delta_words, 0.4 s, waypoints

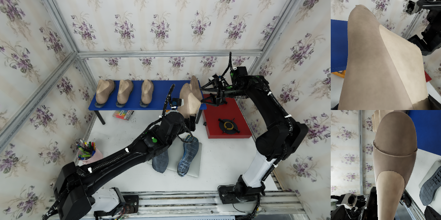R 188 448 474, -96 27 5, 27 96 11, 94. L 100 485 380, 51 29 81, 84 -34 -41, 85. Camera 789, 1 76 65, 100 -1 0

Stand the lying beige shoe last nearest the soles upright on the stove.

R left 53 down 30 away 6 tipnear 1 cw 3 close 1 L right 0 close 42
